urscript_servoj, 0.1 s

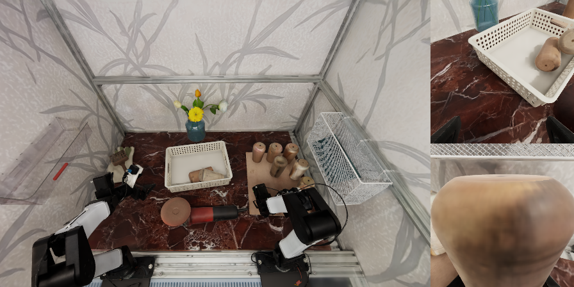R joints 12 93 23 -9 84 77, 222 -428 94, 24 -97 -10, -97 -24 3, 59. L joints 16 75 30 1 45 33, 329 274 127, 69 -55 -48, -62 -78 1, 95. Camera -91 -45 878, 64 -1 -76, -4 -100 -1
servoj([0.2141, 1.6204, 0.3955, -0.1517, 1.4681, 1.3450]) # right
rq_move(96) # right
servoj([0.2880, 1.3064, 0.5283, 0.0248, 0.7921, 0.5776]) # left
rq_move(0) # left

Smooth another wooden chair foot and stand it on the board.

servoj([0.2119, 1.6037, 0.3916, -0.1487, 1.4773, 1.3498]) # right
rq_move(203) # right
rq_move(1) # left
